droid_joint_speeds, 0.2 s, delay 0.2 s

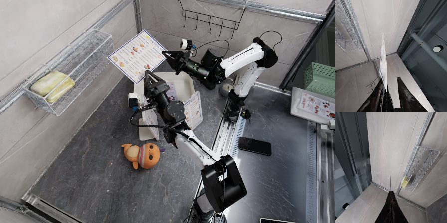R joints 44 75 54 47 33 64, 351 -97 451, 92 12 36, 38 -15 -91, 0. L joints -37 83 55 54 -3 -83, 362 40 447, 74 -50 45, -42 18 89, 30. Camera 75 510 955, 24 -55 -80, -92 -40 0

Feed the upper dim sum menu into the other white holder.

[0.00, 0.00, 0.00, 0.00, 0.00, 0.01, 1.00, -0.02, -0.04, -0.05, 0.02, 0.03, 0.01, 0.68]
